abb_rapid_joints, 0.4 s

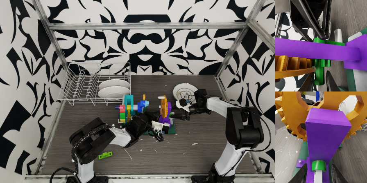R joints 3 106 65 -40 -69 -87, 332 -133 128, 2 93 -36, 99 2 11, 41. L joints -48 105 42 51 -5 75, 326 -57 123, 69 -68 -24, -34 -1 -94, 19. Camera -125 73 887, 63 -2 -78, -1 -100 1
T_ROB_R: MoveAbsJ [3.0,106.3,65.3,-40.1,-69.0,-86.6], vmax, fine, tool0;
T_ROB_R: g_MoveTo 41.2;
T_ROB_L: MoveAbsJ [-47.9,105.3,42.2,50.8,-4.6,74.6], vmax, fine, tool0;
T_ROB_L: g_MoveTo 19.1;

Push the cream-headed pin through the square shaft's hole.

T_ROB_R: MoveAbsJ [1.3,107.3,67.8,-49.3,-68.8,-93.8], vmax, fine, tool0;
T_ROB_R: g_MoveTo 41.6;
T_ROB_L: MoveAbsJ [-47.9,103.1,40.0,50.9,-4.8,74.5], vmax, fine, tool0;
T_ROB_L: g_MoveTo 34.0;
